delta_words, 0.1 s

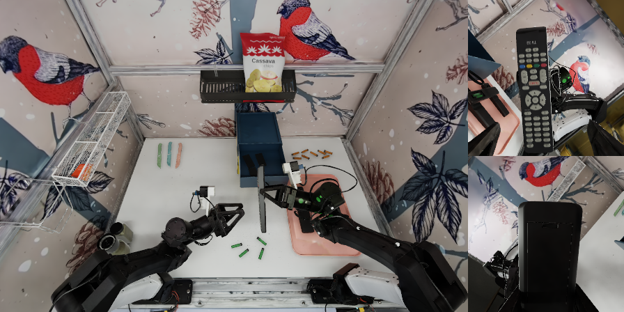R 88 595 350, -97 -11 20, 3 80 60, 48. L 12 616 297, 91 -26 32, 1 -77 -64, 90. Camera 880, -1 77 64, 100 1 0

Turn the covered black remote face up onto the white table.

R right 2 up 23 away 2 tipaway 3 cw 2 tipleft 3 close 18 L down 1 tipaway 0
